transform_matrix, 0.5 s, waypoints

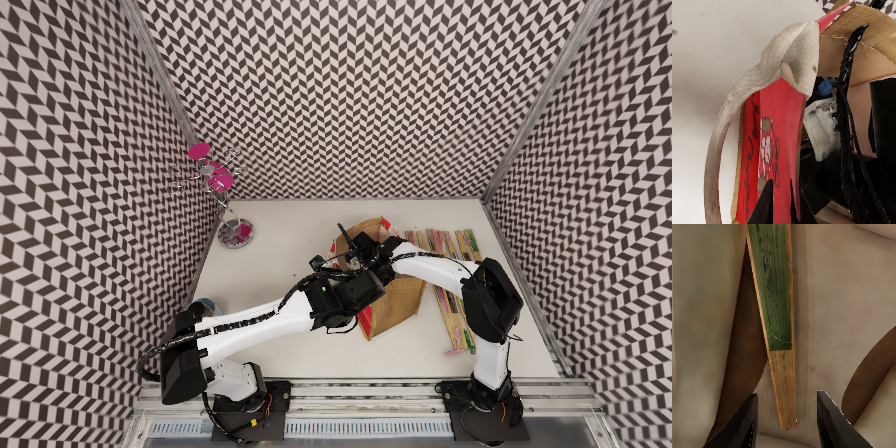R 282 -26 65, 8 11 -99, 69 -72 -3, 41. L 233 50 193, 69 -10 -71, 42 -74 52, 12. Camera -114 70 872, 64 1 -77, 0 -100 -1
right matrix: 0.716 0.694 0.077 0.282 0.685 -0.720 0.110 -0.026 0.131 -0.026 -0.991 0.065; gripper: 0.041
left matrix: 0.583 0.421 0.695 0.233 0.660 -0.744 -0.102 0.050 0.474 0.518 -0.712 0.193; gripper: 0.012

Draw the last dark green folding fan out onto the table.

right matrix: 0.672 0.741 0.015 0.272 0.730 -0.665 0.158 -0.022 0.127 -0.095 -0.987 0.031; gripper: 0.043
left matrix: 0.585 0.421 0.693 0.233 0.660 -0.744 -0.104 0.050 0.472 0.518 -0.713 0.193; gripper: 0.000
